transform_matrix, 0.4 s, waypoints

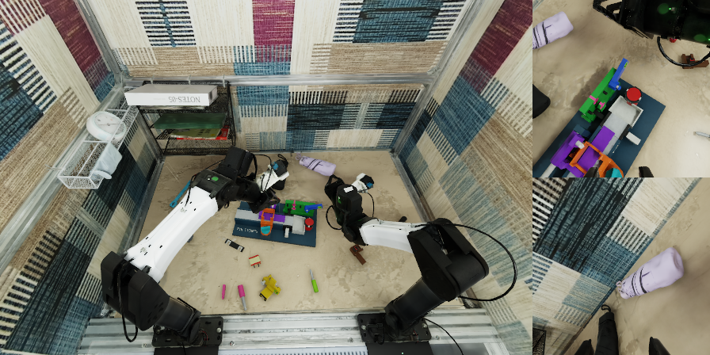R 439 -187 164, 97 -7 -23, -23 -57 -79, 37. L 308 44 260, 28 -67 -69, -91 -40 2, 24. Camera -109 69 863, 63 0 -78, -2 -100 -1
right matrix: 0.080 -0.226 0.971 0.439 -0.816 -0.574 -0.067 -0.187 0.573 -0.787 -0.230 0.164; gripper: 0.037
left matrix: 0.291 -0.915 0.280 0.308 -0.625 -0.404 -0.668 0.044 0.724 0.019 -0.690 0.260; gripper: 0.024

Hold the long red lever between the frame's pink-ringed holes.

right matrix: 0.349 -0.544 0.764 0.470 -0.746 -0.654 -0.125 -0.263 0.568 -0.526 -0.633 0.108; gripper: 0.038
left matrix: 0.290 -0.915 0.281 0.308 -0.625 -0.404 -0.668 0.044 0.725 0.019 -0.689 0.260
